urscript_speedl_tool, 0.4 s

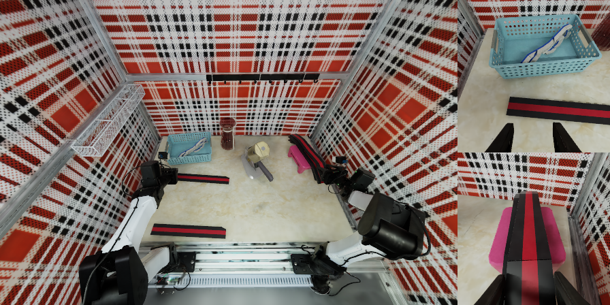R 500 666 445, -20 34 92, 98 0 21, 49. L -287 631 407, 0 59 81, 100 -1 0, 40. Camera 798, 0 77 64, 100 0 0

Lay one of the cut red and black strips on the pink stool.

speedl(in_tool([-0.002, -0.001, 0.001, 0.01, 0.01, 0.00]), a=5) # right
rq_move(149) # right
speedl(in_tool([0.000, 0.000, 0.000, 0.00, 0.00, 0.00]), a=5) # left
rq_move(138) # left
